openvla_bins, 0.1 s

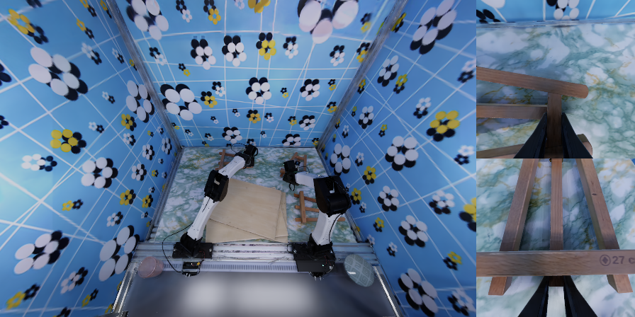R 368 141 1010, 33 17 93, 87 32 -37, 19. L 67 30 1082, 11 11 99, 99 4 -11, 19. Camera 905, -3 -64 -77

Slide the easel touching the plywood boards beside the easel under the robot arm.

138 131 125 128 128 128 0 135 130 125 128 130 131 0
